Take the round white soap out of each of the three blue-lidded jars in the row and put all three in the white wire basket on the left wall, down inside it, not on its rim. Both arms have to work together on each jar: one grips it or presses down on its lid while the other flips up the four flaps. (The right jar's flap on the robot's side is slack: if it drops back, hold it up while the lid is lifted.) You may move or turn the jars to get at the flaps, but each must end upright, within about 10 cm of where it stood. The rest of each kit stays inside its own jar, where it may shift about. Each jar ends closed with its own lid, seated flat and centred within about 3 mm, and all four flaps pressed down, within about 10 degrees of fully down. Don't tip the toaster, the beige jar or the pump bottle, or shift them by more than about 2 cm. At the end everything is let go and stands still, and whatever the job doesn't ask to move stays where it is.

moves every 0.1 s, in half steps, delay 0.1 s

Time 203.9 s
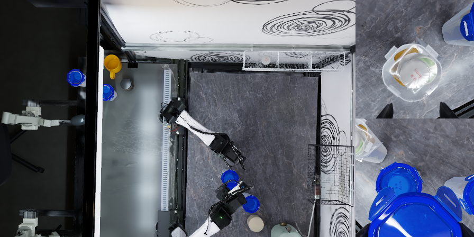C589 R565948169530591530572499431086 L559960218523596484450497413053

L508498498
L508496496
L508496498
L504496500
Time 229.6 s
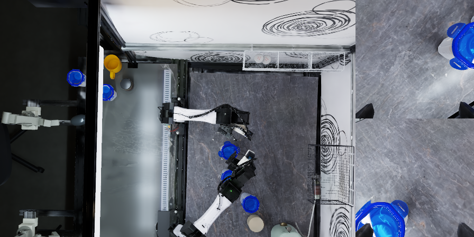C589 R580952210532572562587503451089 L569948248529593479441500419094

R534432499561480470500
R536440501559476468500
R536442501559474466500
R530440495557470465495
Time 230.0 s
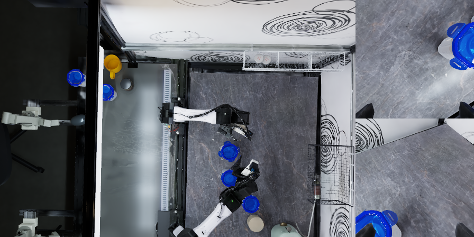C589 R587949206534551579590507457085 L569948248529593479441500419094

R522440489555466463495
R501440470551462461489
R481446456547460461491
R451456447535462465495
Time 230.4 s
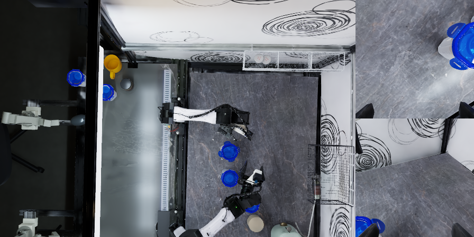C589 R592947201529528592595505468075 L569948248529593479441500419094

R431450444527466467500
R419438446523470467500
R417446446519476469500
R419470444513484476500
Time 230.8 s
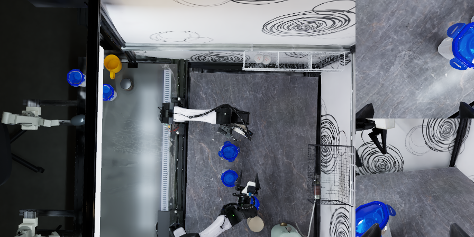C589 R583943190518512598598497482073 L569948248529593479441500419094

R419494444510488482500
R441496462506490488500
R447506463506494488500
R449518459504496490500
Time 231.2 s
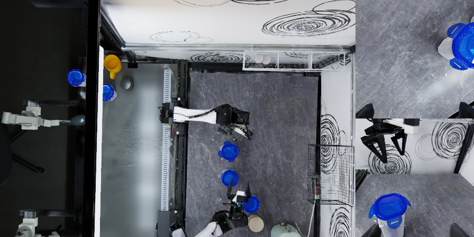C589 R574943183515509598599493485073 L569948248529593479441500419094

R439536448502498494500
R455520461502498494500
R463526463504498494500
R467538463504500494500
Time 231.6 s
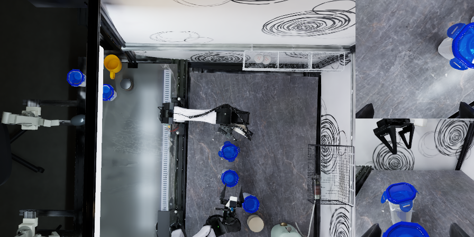C589 R567948176516508598599493485073 L569948248529593479441500419094

R463560451502502498500
R469538467
R477532469504502496500
R481538466506502494500
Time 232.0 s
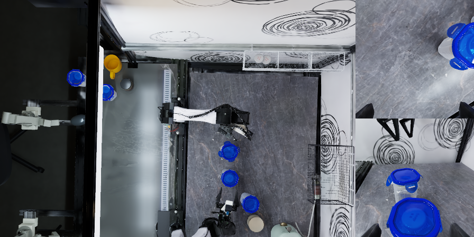C589 R563958170518509598598495482073 L569948248529593479441500419094

R483554460504504500500
R487558464504504504500
R489542470506502502500
R489532476506502500500
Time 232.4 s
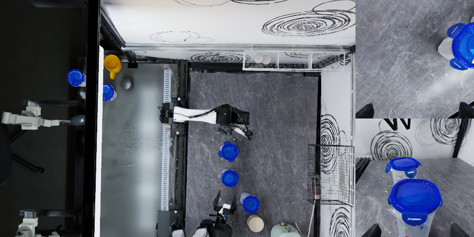C589 R562967163522508597598497478073 L569948248529593479441500419094

R490520482
R488514486504500500500
R490514486
R488518488
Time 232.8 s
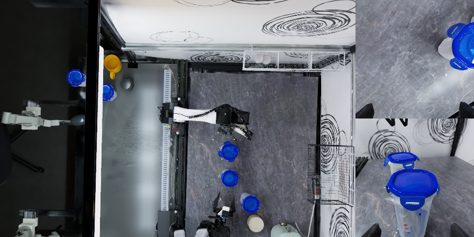C589 R562970160523507597597497477073 L569948248529593479441500419094

R488520488502500506500
R488518490
R488518490502500506500
R488520490502500506500
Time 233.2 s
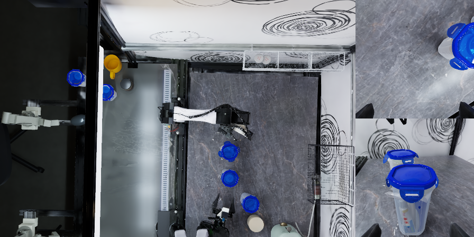C589 R561972158524506597597498476073 L569948248529593479441500419094

R488514492
R490510496
R490504498
R490506500
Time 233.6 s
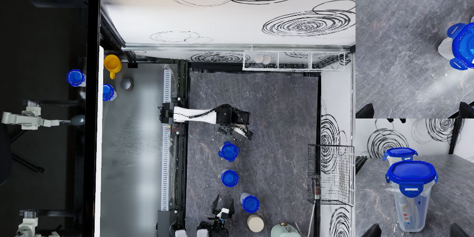C589 R561973158525506597597498476073 L569948248529593479441500419094

R490508500
R490508498502498506500
R492508500
R494504500
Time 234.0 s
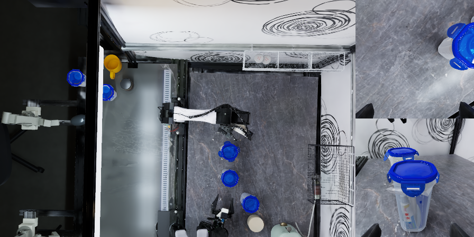C589 R560974158524506597597500476073 L569948248529593479441500419094

hold
hold
hold
hold
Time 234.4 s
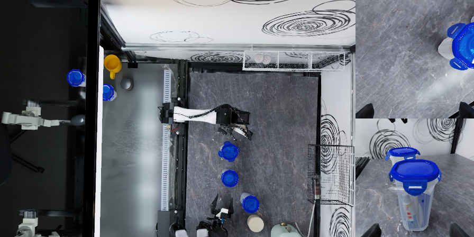C589 R560974158524505597597501476073 L569948248529593479441500419094

hold
L500502496500496500500
L498504492500492502500
L497510478500482506500
L493514470500472510500
L491522460502460514500
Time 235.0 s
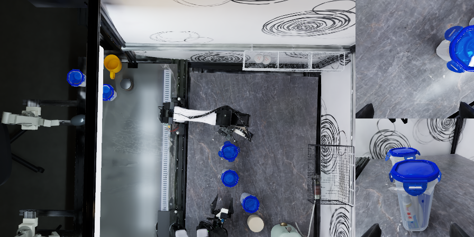C589 R560974158524505597597500476073 L568948244528594480444499417094

L491528458502452518500
L491534458503444520500
L489536460503440520500
L489534458502438518500
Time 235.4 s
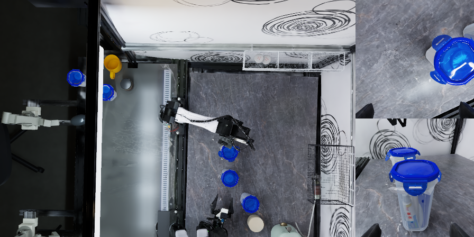C589 R560974158524505597597500476073 L567951236524596484458495409094

L487532458502438516500
L487532456502436516500
L487530456500436516500
L487526458498440514500
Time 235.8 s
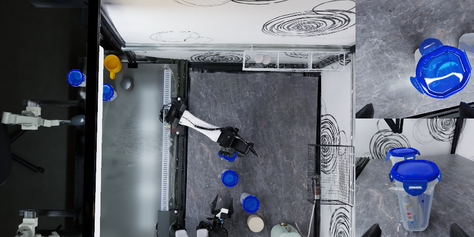C589 R560974158524505597597500476073 L564956226517598489482493402094

L489520464498446510500
L491516472498452508500
L496510486500466504500
L498508490502470504500
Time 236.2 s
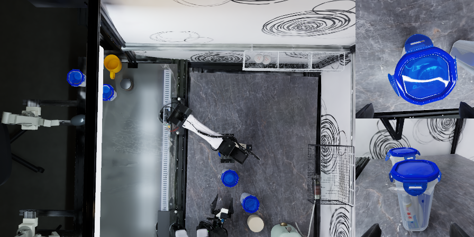C589 R560974158524505597597501476073 L561960218513599491506490401094

L498508492502476504500
L496508490502478504500
L494510492502480504500
L494510492502482504500
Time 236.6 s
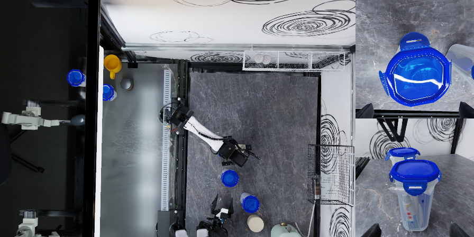C589 R560974158524505597597501476073 L561961216512599491515489402094

L496508496502486504500
L496508496502486504500
L496508494502486504500
L496506496502490504500
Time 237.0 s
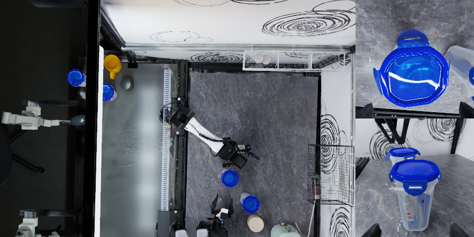C589 R560974158524505597597501476073 L560962214511599491522489403094

L496504498502492502500
L496504504502494502500
L496502504
L494504506
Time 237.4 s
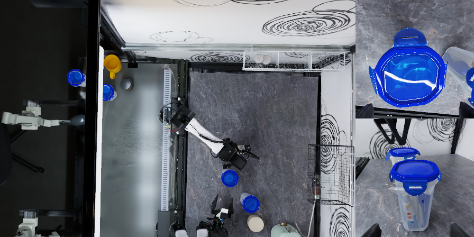C589 R560974158524505597597501476073 L560962213511599491525488404094

L494502506
L494504506
L494504506
L496502506
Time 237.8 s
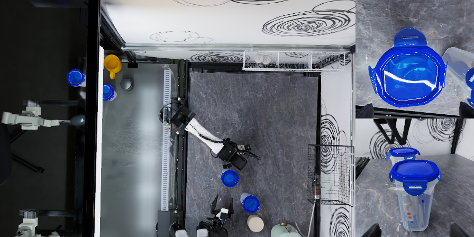C589 R560974158523505597597501476073 L560962213511599491526488404094

L496502504
L498502504
L498502504
L498502504
L498502504
L500502504
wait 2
L502504504
L504506506502498502500
L506510508
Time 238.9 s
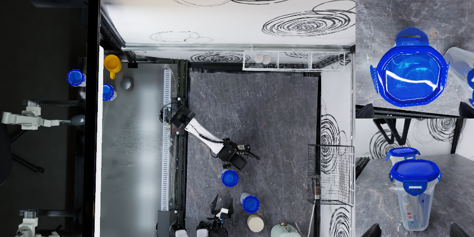C589 R560974158523505597597501476073 L560962213511599492526489404094

L508512508504496504500
L508514510504496504500
L510514508504496506500
L508508506
L506506506
L506500504
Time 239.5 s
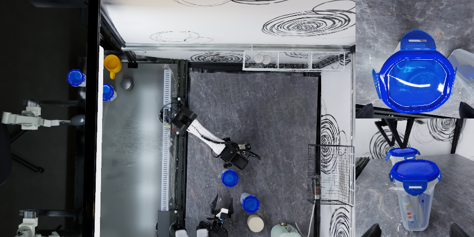C589 R560974158523505597597501476073 L561964214508599494527492404094

L506498502
L506498502
L506498502
L506498500
L504498498
L504496498
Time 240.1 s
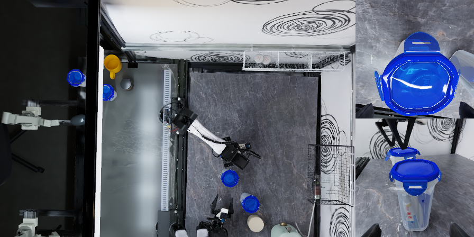C589 R560974158523505597597501476073 L561965215508600495528493404094

L502496498
hold
hold
hold
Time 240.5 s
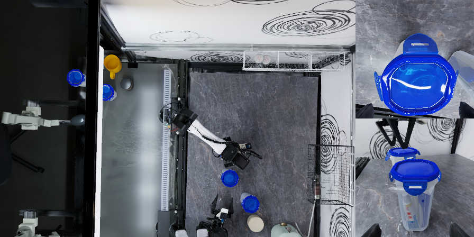C589 R560974158523505597597501476073 L561964215508600494528492404094

L498502496
L498504492
L498510492500502502500
L500514490502502504500
L500518492502502506500
L500518492502502504500
L500514492502502504500
L498514492
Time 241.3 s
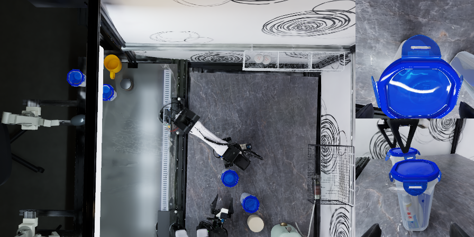C589 R560974158523505597597501476073 L562967215505600496529495404094

L500516492502502504500
L500514492
L498516494502502504500
L498516494
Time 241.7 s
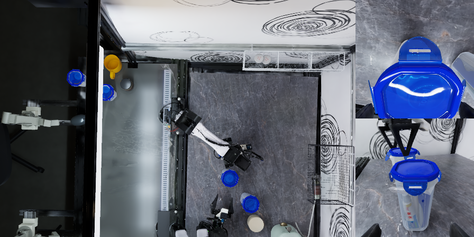C589 R560974158523506597597501476073 L562969214503600498529497404094

L498516494502502504500
L498518494504502506500
L498520494504502506500
L496522494504502506500
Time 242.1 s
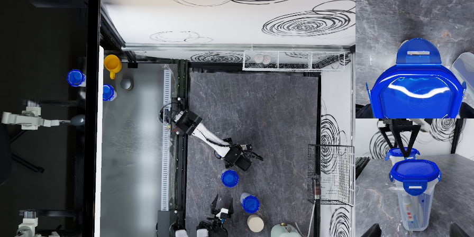C589 R560974158523506597597501476073 L562969214502600498529498404094

L496520496
L496518496
L496514498
L494514496
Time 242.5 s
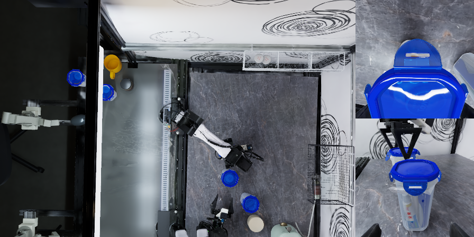C589 R560974158523506597597501476073 L562970214501600499529499404094

L494514496
L496512498
L496512498
L496508500
L496504502
hold
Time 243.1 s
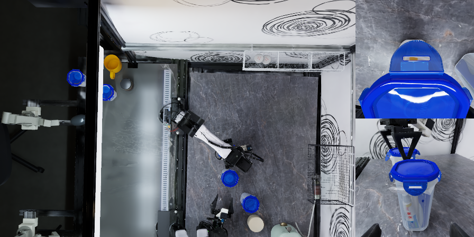C589 R560974158523506597597501476073 L562972214500600500528500404094

hold
L498496502
L498496502
L498496502
L498496502
L498496502
L498496502
hold
L498498502500500500476
L500500500500500500476
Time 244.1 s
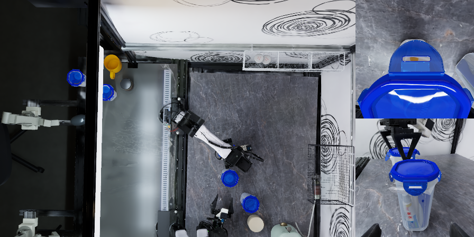C589 R560974158523506597597501476073 L562972214500600500528500404091

L500500500500500500482
L500500500500500500482
L500500500500500500482
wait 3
L500500500500500500514
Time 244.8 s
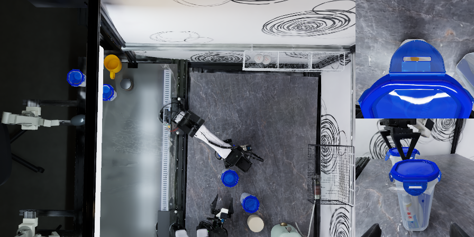C589 R560974158523506597597501476073 L562972214500600500528500404089

L500500500500500500507
L500498500500500500506
hold
L502496500
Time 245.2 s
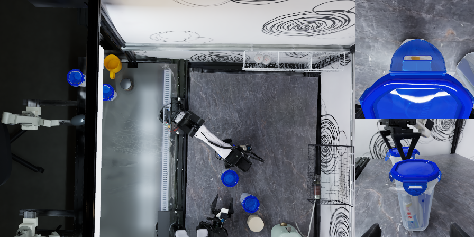C589 R560974158523506597597501476073 L562972214500600500528500404094

L502494498498500498500
L502488498496500496500
L502484498496500494500
L502480498494500492500
L502476498494500492500
L502474498494500490500
L502474500494500490500
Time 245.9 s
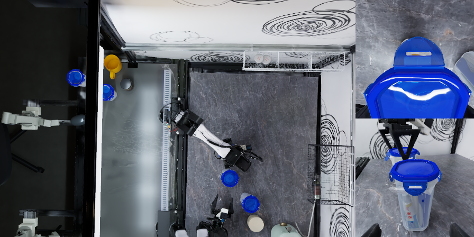C589 R560974158523506597597501476073 L561970214501600499528499404094

L504472504492500490500
L506468508492500490500
L510468516494502488500
L515470522494504488500
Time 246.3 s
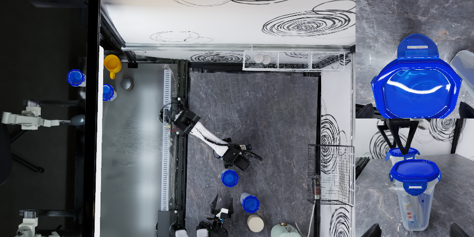C589 R560974158524506597597501476073 L561967214505600496527495404094

L515474522494504490500
L515478520496506490500
L508486512502550490500
L506490506508594490500
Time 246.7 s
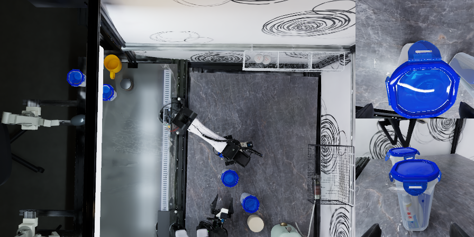C589 R560974158524506597597501476073 L563963217509599494522492403094

L506492504512628488500
L506494504514646486500
L508494502514654486500
L508494502516658486500
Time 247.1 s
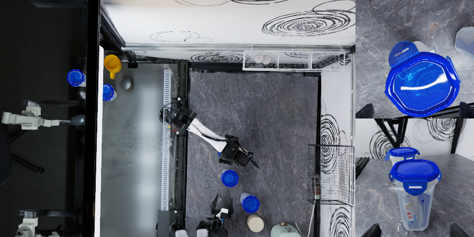C589 R560974158524506597597501476073 L563963218509599494468497405094

L508494502516660486500
L508494502516662486500
L508492500510618488500
L508492500504574490500
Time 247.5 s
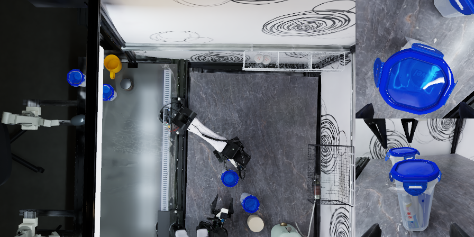C589 R560974158524506597597501476073 L563963218509599495409506459094

L508492500500538492500
L508492500498518494500
L508492500498508494500
L508492500496504494500
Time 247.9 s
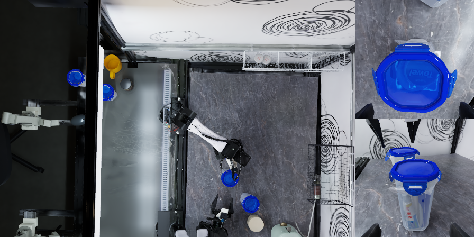C589 R560974158524506597597501476073 L564963218509599495404508474094

L508494498496502496500
L506496498
L504498496
L504500496
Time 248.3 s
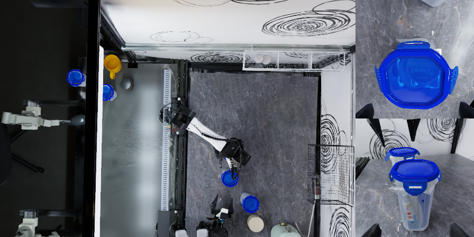C589 R560974158524506597597501476073 L564963219511599495404509475094

L502500496
hold
hold
hold
